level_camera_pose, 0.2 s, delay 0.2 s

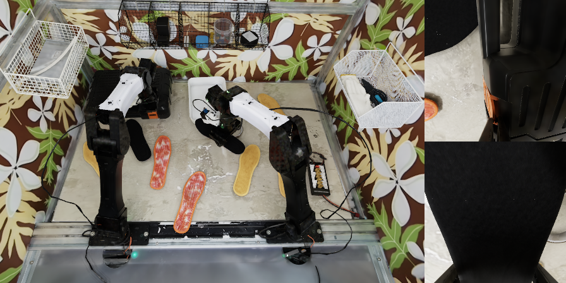R 69 788 495, -1 100 1, 63 -1 78, 67. L -235 781 634, 0 98 22, -4 -22 98, 3. Camera 871, 2 85 52, 100 -2 0
R517697374499600501563499578067 L441695408500598522496478598003

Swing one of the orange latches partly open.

R506704370501600499553500585065 L441703405499598520496480598025
